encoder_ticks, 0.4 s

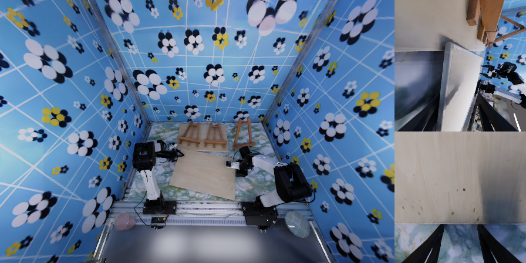R joints 13 88 41 -38 -11 -65, 234 -218 18, 5 21 -98, 98 -21 0, 60. L joints 9 120 63 -37 62 5, 342 205 35, 8 -87 -48, 5 -48 88, 60. Camera -114 48 905, 64 3 -77, 1 -100 -3
2195,3048,2519,1616,1923,1310,60,2146,3408,2768,1622,2748,2104,60

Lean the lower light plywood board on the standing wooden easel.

2198,3060,2508,1655,1894,1322,60,2113,3309,2703,1677,2820,2083,59
